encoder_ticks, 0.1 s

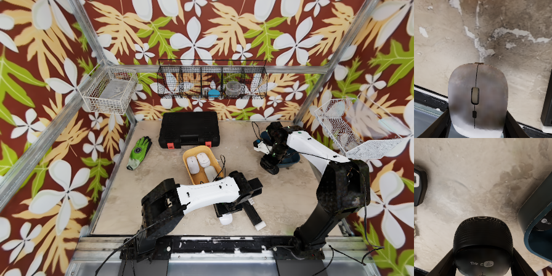R joints 9 105 83 -67 1 -32, 339 -251 106, 2 -1 -100, 64 -76 2, 60. L joints -68 114 89 -73 0 -86, 131 -11 82, -4 13 -99, 29 -95 -14, 55. Camera -46 63 795, 63 0 -78, 0 -100 0
2147,3241,2998,1284,2056,1688,60,1272,3341,3057,1221,2042,1071,55

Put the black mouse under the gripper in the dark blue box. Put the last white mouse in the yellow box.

2098,3289,3090,1225,2066,1712,54,1351,3309,3084,1170,2034,1158,50
